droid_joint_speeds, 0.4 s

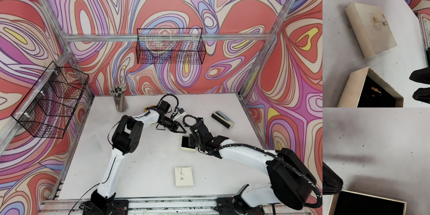R joints 37 83 43 -13 19 33, 319 -137 87, 66 8 -75, 0 -99 -11, 17. L joints -31 140 106 -33 65 11, 370 -87 68, -32 -87 -39, -66 -9 75, 0. Camera -116 48 845, 66 0 -75, -2 -100 -1

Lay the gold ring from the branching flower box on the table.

[0.09, 0.47, 0.31, -0.20, 0.12, 0.32, 0.82, 0.00, -0.01, -0.01, 0.02, 0.00, 0.01, 1.00]
